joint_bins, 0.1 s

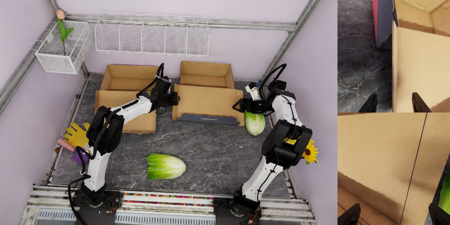R joints -18 114 95 -56 -36 -24, 445 -351 136, 39 49 -78, 26 -87 -42, 91. L joints -31 122 94 -14 6 -35, 492 -11 114, 57 -47 -67, -14 -86 48, 47. Camera -118 4 908, 55 1 -83, 5 -100 2

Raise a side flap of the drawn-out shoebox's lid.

128 128 128 128 128 128 255 128 129 129 127 128 128 126
